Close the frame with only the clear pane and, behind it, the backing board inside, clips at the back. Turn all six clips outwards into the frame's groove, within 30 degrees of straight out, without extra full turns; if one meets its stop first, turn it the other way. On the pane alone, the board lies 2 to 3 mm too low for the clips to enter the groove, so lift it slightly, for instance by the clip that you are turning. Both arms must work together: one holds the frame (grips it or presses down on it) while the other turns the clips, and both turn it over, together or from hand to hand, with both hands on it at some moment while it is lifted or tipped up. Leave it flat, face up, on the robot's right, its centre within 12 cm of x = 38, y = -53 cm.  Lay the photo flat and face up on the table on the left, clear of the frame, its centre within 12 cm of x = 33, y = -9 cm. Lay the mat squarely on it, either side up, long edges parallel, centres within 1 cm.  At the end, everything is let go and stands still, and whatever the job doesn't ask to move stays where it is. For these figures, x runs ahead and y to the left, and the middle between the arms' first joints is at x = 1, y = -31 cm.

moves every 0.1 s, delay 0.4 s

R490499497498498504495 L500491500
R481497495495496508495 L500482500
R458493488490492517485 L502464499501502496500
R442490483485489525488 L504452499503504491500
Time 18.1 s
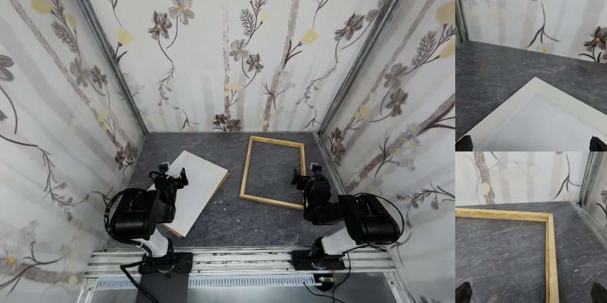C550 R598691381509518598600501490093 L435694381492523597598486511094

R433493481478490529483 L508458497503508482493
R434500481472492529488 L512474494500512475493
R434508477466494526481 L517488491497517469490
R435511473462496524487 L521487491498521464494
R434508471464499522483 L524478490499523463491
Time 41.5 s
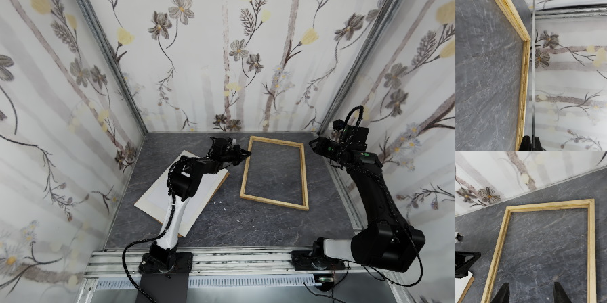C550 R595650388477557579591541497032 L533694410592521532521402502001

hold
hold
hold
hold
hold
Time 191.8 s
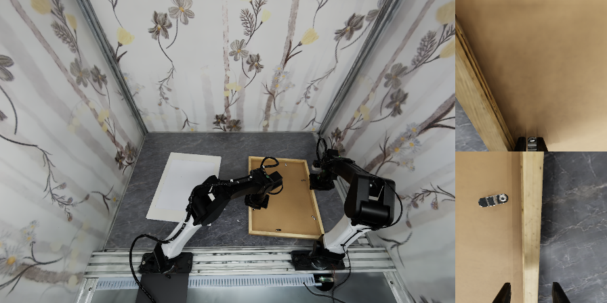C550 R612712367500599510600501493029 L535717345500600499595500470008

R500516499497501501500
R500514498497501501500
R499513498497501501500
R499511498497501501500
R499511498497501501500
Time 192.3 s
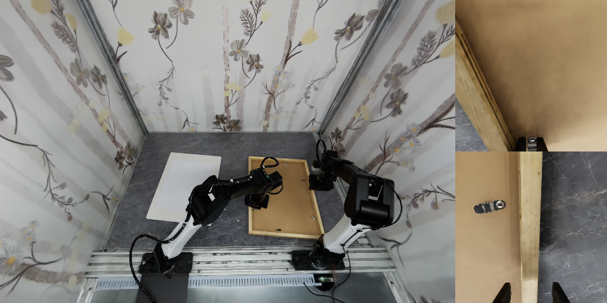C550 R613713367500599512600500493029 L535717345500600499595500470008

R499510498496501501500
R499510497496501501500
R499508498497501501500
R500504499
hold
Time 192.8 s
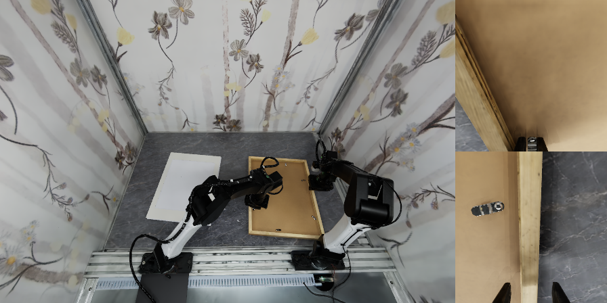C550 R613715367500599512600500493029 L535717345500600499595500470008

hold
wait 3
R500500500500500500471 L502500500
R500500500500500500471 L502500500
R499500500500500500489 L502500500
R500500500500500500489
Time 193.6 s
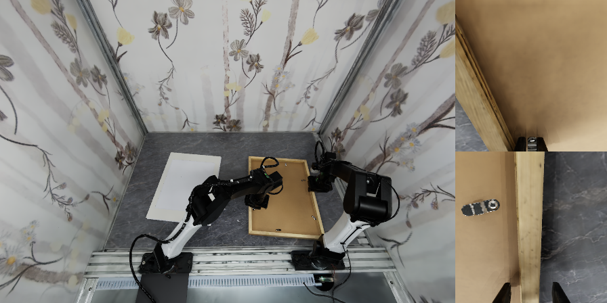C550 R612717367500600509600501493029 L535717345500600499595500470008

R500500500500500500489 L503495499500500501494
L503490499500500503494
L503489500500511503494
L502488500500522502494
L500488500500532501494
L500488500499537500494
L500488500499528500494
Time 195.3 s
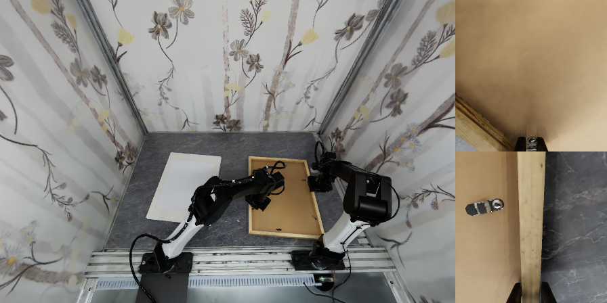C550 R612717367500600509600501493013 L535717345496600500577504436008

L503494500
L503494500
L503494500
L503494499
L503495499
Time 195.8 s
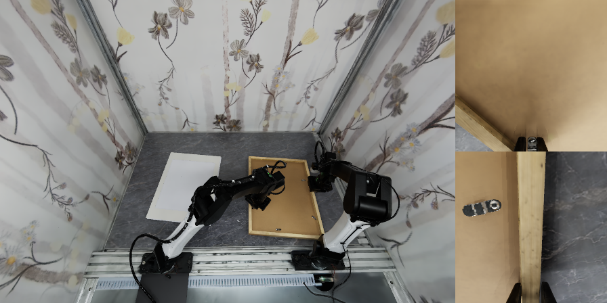C550 R612717367500600509600501493013 L534716345495600500576504435008

L503495499
L503495500
L503495500
L503495500
L503495500
L502495500
L502495500
L502496500
L502496500
L502496500
L502500501
L502504501
L502505501
L501505501
L501508501
L501511501
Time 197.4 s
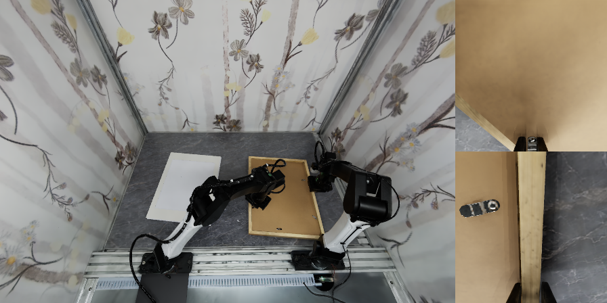C550 R612717367500600509600501493013 L534714345496600501576503436008

L501513501
L501513501
L501513501
L500513501
L500513501
L500513501
L500513501
L499512501
L499511501
L499509500
L499508500
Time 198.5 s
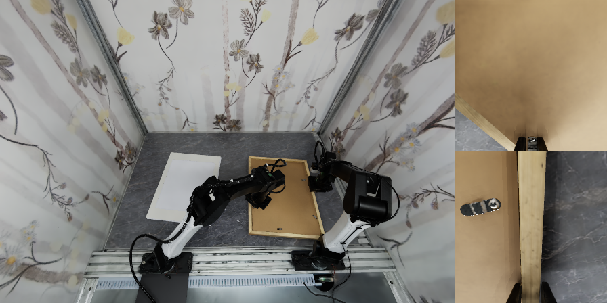C550 R612717367500600509600501493013 L535714345497600500577503436008

L499507499
L499507499
L499505499
L499503498
L498501498
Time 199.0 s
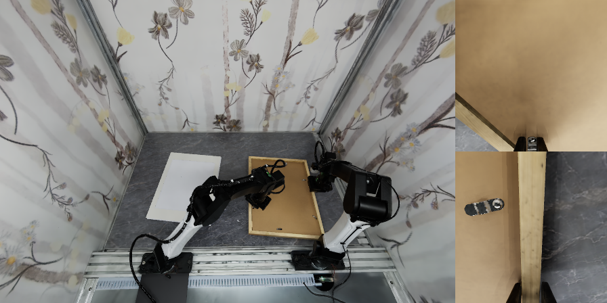C550 R612717367500600509600501493013 L535715345497600501577503436008

L498501498
L498501498
L499501498
L499500498
L499500498
L499500499
L499500498
L499500499
L499500498
L499499499
L498499499499507501494
L498499499499514501494
L499499500499519500494
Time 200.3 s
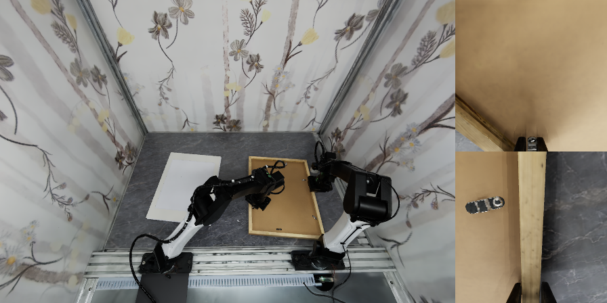C550 R612717367500600509600501493013 L535717345497600501577503436008

L499498501499520500494
L498498501499520501494
L498498501499520500494
L498498501499520500494
L499498501499521500494
L499498502499522500494
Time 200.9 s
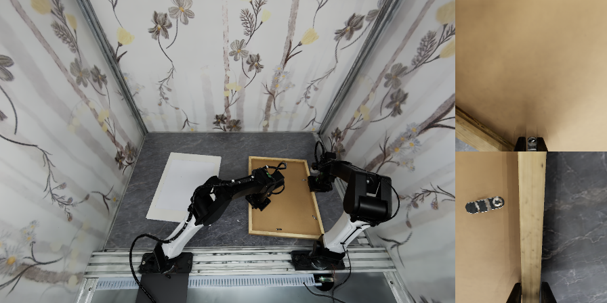C550 R612717367500600509600501493013 L535717345497600501566503425008

L499498502499524500494
L499498502499530500494
L498498503498536500494
L498499503498540500494
L498499504498542500494
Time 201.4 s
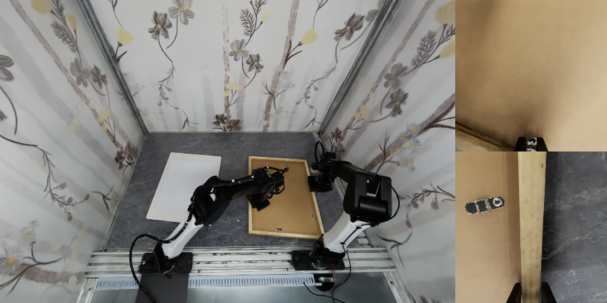C550 R613717367500600509600501493013 L535717346496600501547503412008

L499498503498531500494
L499498503499520500494
L499500503499510500514
L499502503499505500509
L499496503499503500506
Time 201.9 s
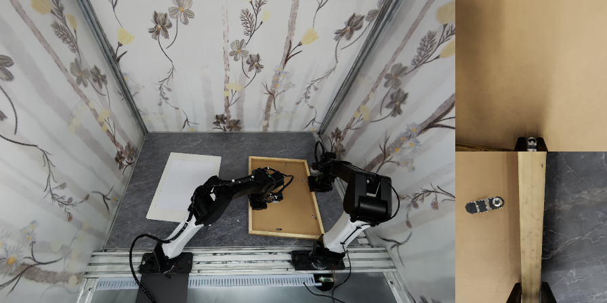C550 R613717367500600509600501493013 L535717346496600501507502400008

L498489503
L498484503
L498479503
L499478504
L499477504
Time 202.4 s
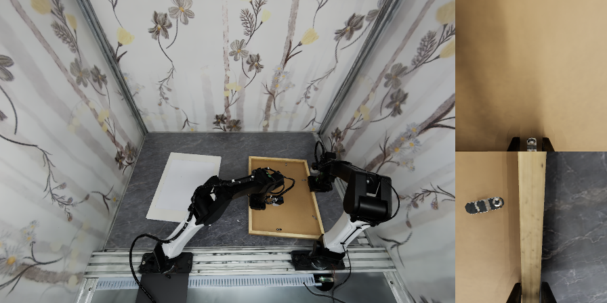C550 R613717367500600509600501493013 L535717346496600501494501400016

L499481504
L498485504
L498488503
L499488504
L499488504
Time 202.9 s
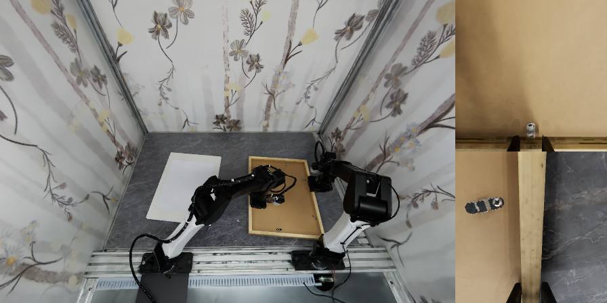C550 R613717367500600509600501493013 L535713346495600500494500400016

L500488505
L500489505
L501490504501500497500
L501491503
L500492503
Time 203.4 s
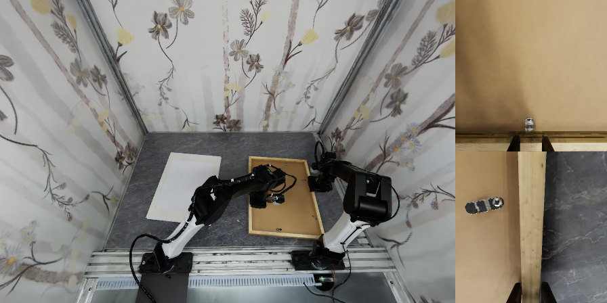C550 R613717367500600509600501493013 L535713345494600499494499400016

L500492502
L500495501
L500498500
hold
L499503499
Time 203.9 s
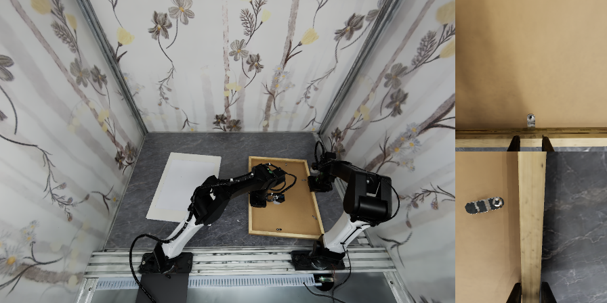C550 R613717367500600509600501493013 L535711346495600500493499400016

L499503499
L499503499
L499503499
L499503499
L499503499
L499503499
L499503499
L507502490
L515500482
L523499473500498499500
L532498466
L532499466500497499500
L532501467499496499500
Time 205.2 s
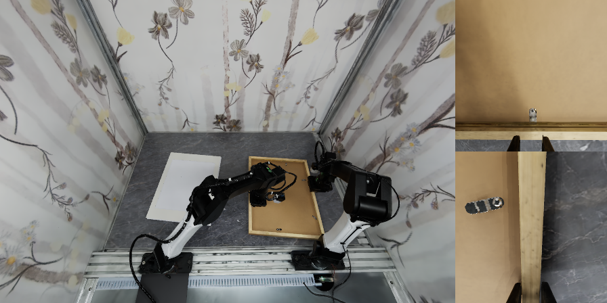C550 R613717367500600509600501493013 L535709346497600500493500400016

L529505467499495500500
L528506467498495501500
L519507476499496502500
L518507478499496501500
L515508481499496502500
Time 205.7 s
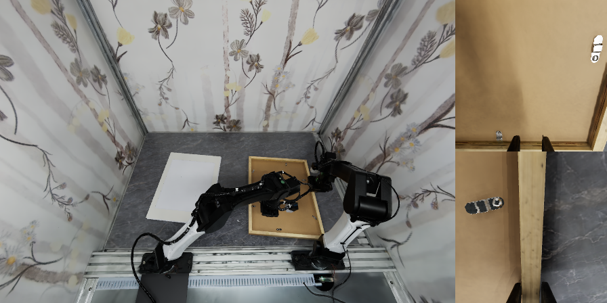C550 R613717367500600509600501493013 L547706333500600502493502400016

L517508482499496501500
L516509483499497501500
L510509485499498502500
L507513490
L505516494
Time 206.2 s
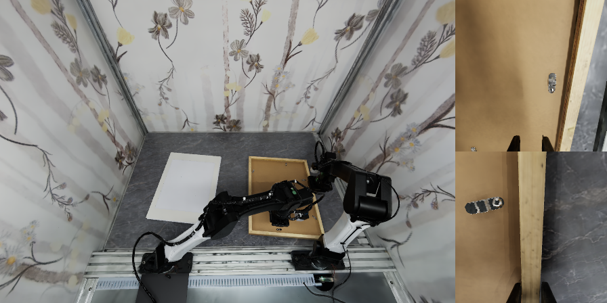C550 R613717367500600509600501493013 L555705324501600501495501400016

L504518496
L505519496
L505521496
L504523496
L503523497
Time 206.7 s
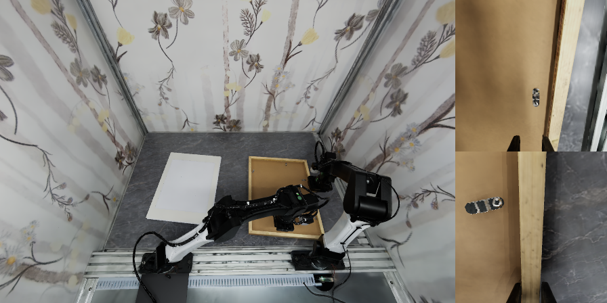C550 R613717367500600509600501493013 L558706320501600500496500400016

L504520497
L504517497
L504515497
L503515497
L503514497
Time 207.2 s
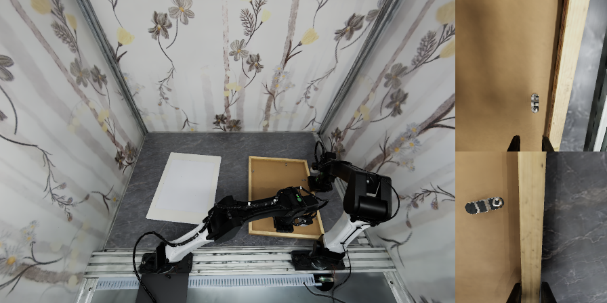C550 R613717367500600509600501493013 L558709320500600500497500400016

L503514497
L502512498
L501508499
L501503500
hold
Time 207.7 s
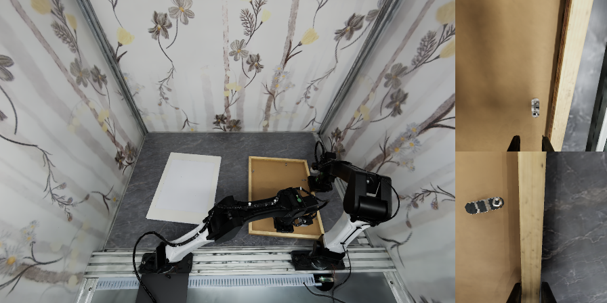C550 R613717367500600509600501493013 L559710320501600500497500400016

L501498501
L500498501
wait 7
L500501500500499500500
L500503499500498499500
L500507500
L500509499
L502505500
L503503500
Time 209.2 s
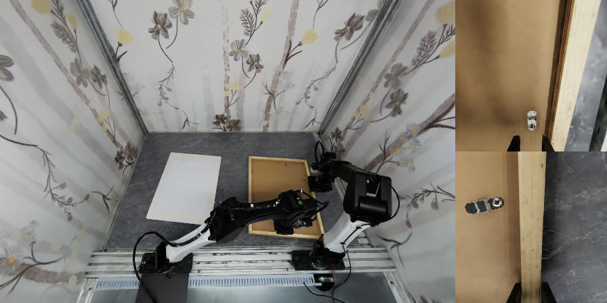C550 R613717367500600509600501493013 L559713319499600500498500400016

L502502500
L501504500
L500505500
L500505500
L500506500
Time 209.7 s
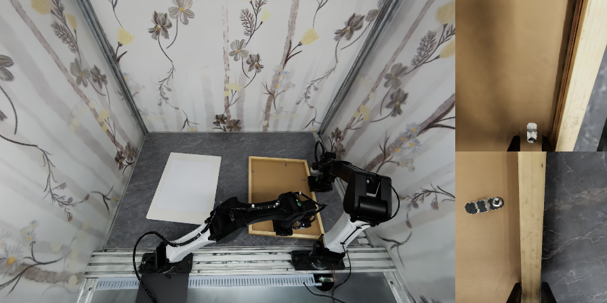C550 R613717367500600509600501493013 L559717319499600500499500400016

L500506500
L500506500
L500506500
L500506500
L501506500
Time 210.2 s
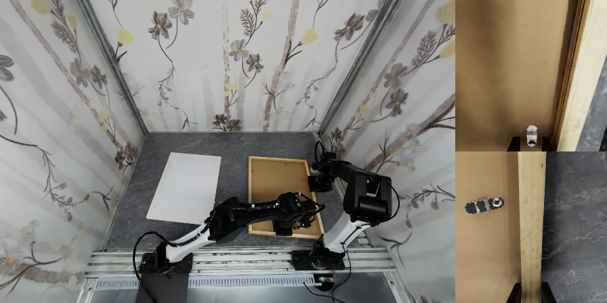C550 R613717367500600509600501493013 L559717319500600500499500400016

L500506500
L500505500
L500505500
L500505500
L500505500
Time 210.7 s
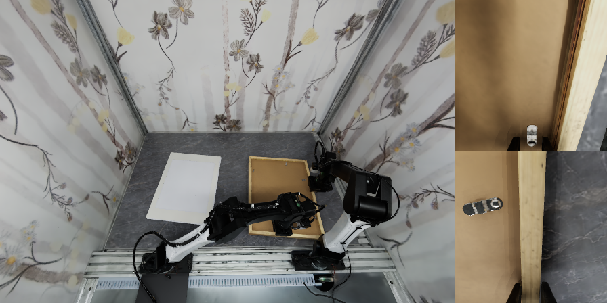C550 R613717367500600509600501493013 L559717319500600500499500400016

L500505500
L500505500
L500505500
L500505500
L500504499500500501484
L500503499500500501484
L499503498499500501494
L499503499499500501494
L499500499500500501494
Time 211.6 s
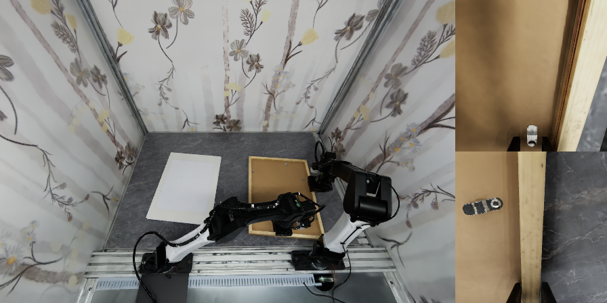C550 R613717367500600509600501493013 L559717319501600500499500400012

L499497499
L499496499500519501494
L499496498500539501494
L499496498501556501494
L499496498501565501494
L499496498501550501494
L499496498500532501494
L499496499500517501494
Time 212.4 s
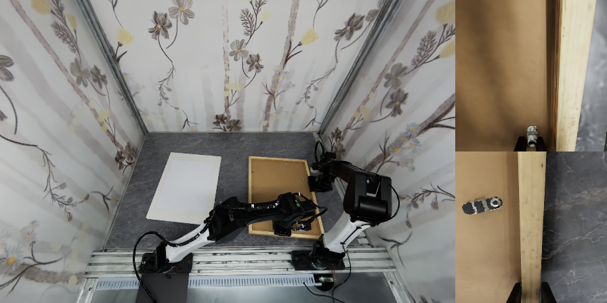C550 R613717367500600509600501493013 L559717319501600500481500402008

L500496498500510501494
L500496498500506501494
L500496499500504501494
L500496499
L500497499
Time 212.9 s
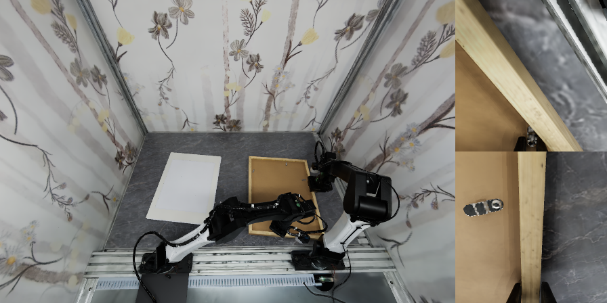C550 R613717367500600509600501493013 L559717319500600500440500420008

L500497499
L500497500
L500497500
L501497500
L500497499
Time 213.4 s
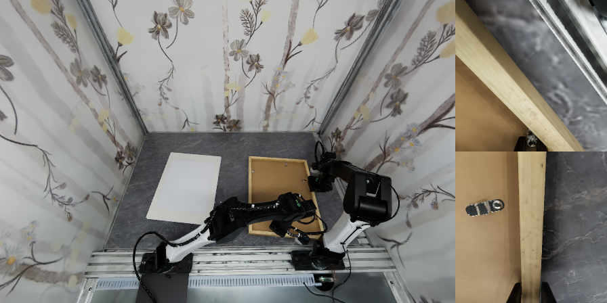C550 R613717367500600509600501493013 L559717318500600499437499423008

L500498499
L501498499
L501498499
L500498499
L500498499
L501498499500507499494
L500497500500514500494
L500497500500518500494
L500497500500520500494
L500497500500520500494
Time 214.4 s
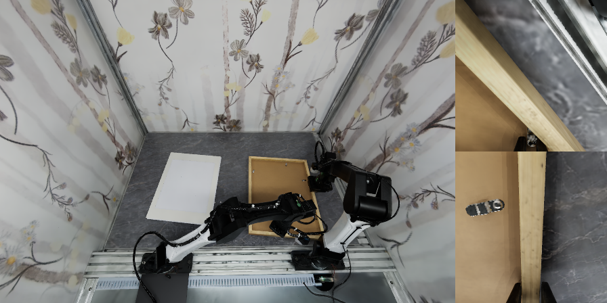C550 R613717367500600509600501493013 L559717318500600500436499423008

L500497500500520500494
L500497500500520500494
L501497501500520499494
L501497502500521499494
L501497502500523499494
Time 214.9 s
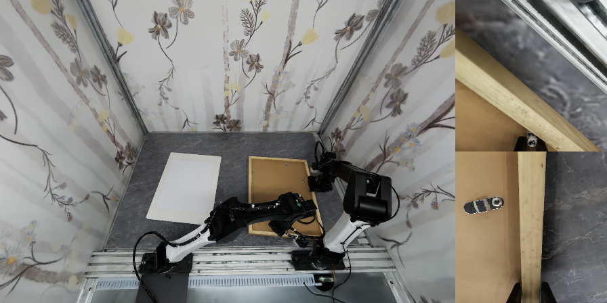C550 R613717367500600509600501493013 L559717319499600500423500436008

L502497502500531499494
L502498503500537499494
L502498503500542499494
L502499503500545499494
L502499503500533499494
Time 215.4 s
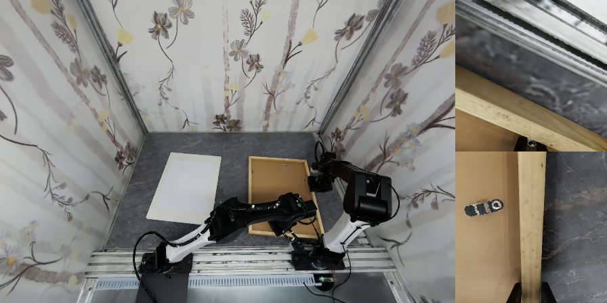C550 R612717367500600509600501493013 L559717318499600500410499457008

L502499503500521499494
L502501503500511499514
L502502503499506499509
L502496503499503499506
L501490503
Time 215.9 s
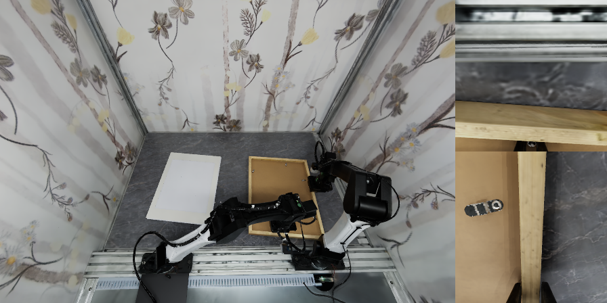C550 R612717367500600509600501493013 L559717318499600500400499500008

L499485503499483500500
L496483502498465501500
L495489502497444501500
L494494502497431501500
L493500502496425502500
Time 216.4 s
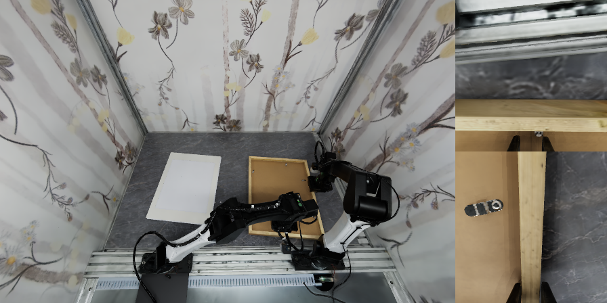C550 R612717367500600509600501493013 L560714318501600501400501506016

L495501502497423501500
L497501503497425500500
L498502503498427500500
L498502503498447500500
L499502503498467500500
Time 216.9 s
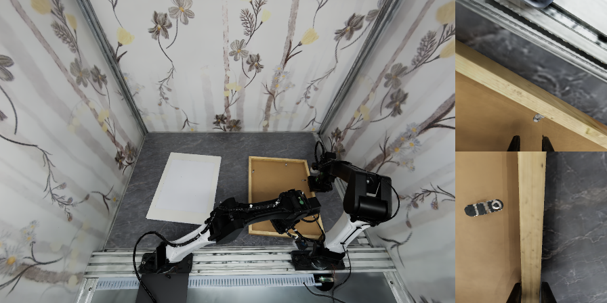C550 R612717367500600509600501493013 L560710318501600501417501444016

L499502503499482500500
L500502504499490500500
L500503504499494500500
L500503504499496499500
L499504503
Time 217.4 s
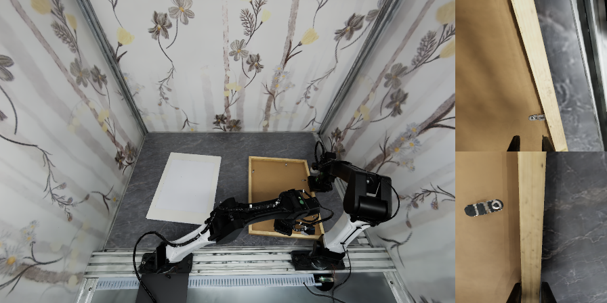C550 R612717367500600509600501493013 L559709318500600501468501405016

L499505503
L499504501
L500502502
L500501502
hold
